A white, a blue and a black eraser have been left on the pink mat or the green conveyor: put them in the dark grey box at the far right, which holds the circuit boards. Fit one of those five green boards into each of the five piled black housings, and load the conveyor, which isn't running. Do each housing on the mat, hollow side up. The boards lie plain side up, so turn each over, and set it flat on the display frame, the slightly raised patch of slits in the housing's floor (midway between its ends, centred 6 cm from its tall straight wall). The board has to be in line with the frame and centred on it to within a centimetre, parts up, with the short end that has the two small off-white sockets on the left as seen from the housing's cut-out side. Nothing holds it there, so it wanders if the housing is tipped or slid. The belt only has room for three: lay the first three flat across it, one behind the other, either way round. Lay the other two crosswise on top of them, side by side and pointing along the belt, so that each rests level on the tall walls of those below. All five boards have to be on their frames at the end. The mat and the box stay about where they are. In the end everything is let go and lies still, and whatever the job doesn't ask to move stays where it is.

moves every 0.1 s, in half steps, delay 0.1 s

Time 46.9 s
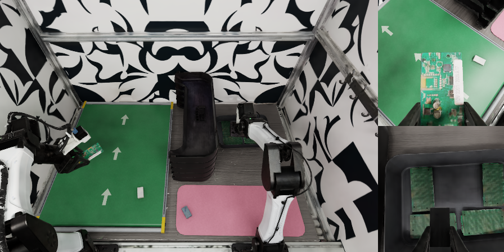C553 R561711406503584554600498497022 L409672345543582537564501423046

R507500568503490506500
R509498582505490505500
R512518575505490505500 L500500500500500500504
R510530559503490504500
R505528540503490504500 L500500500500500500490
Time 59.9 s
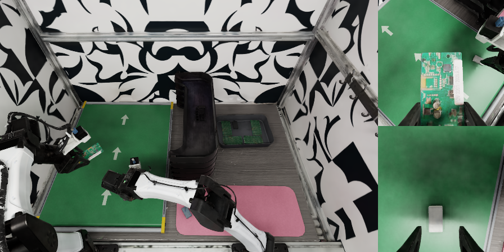C553 R453714333495591540599499516046 L409672345543582537564501423046

R484534498
R486522500503498506500 L500500500500500500490
R486518502503498506500
R488516504
R486516504 L500500500500500500504
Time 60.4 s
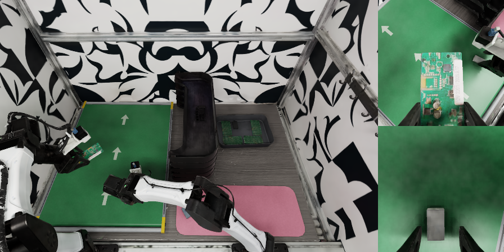C553 R453720332495591540599498516046 L409672345543582537564501423046

R488516504
R490516501 L500500500500500500490
R492516501
R492512501
R492508501 L500500500500500500504
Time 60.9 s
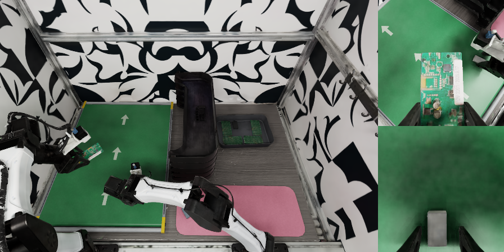C553 R452722333494591540599499516046 L409672345543582537564501423046

R492506501
R492504501 L500500500500500500490
R492504501
R492504501
R494504501 L500500500500500500504
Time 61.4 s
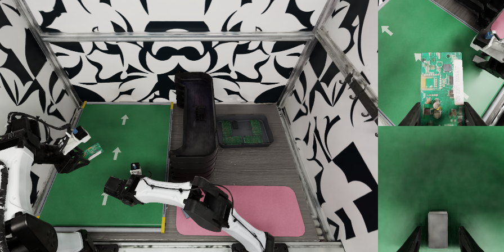C553 R452723333494591541599500516046 L409672345543582537564501423046

R496502501
L500500500500500500490
hold
hold
L500500500500500500504
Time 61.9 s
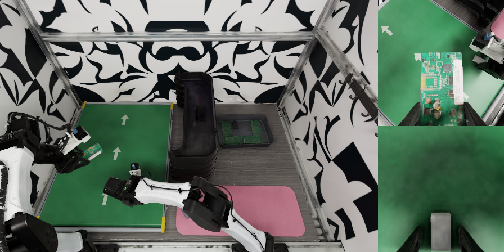C553 R451723333493591541599501516046 L409672345543582537564501423046

hold
R500498502500500500469 L500500500500500500490
R500498502500500500469
R500498502500500500483
R500498502500500500494 L500500500500500500504
